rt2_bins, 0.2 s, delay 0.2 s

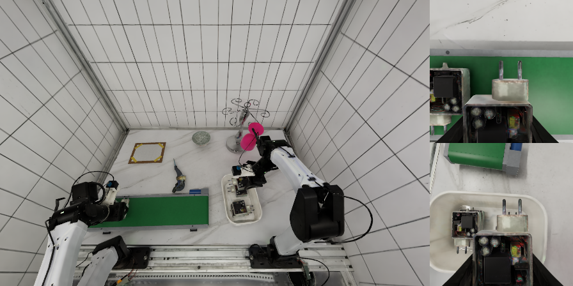R 272 -200 143, -8 46 -88, 99 17 -1, 59. L 157 345 107, 35 1 -94, 3 -100 0, 59. Camera -54 -65 800, 65 0 -76, 0 -100 0

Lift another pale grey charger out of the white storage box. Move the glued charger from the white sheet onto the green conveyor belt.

0 128 128 127 128 129 128 131 128 128 124 128 128 128 133
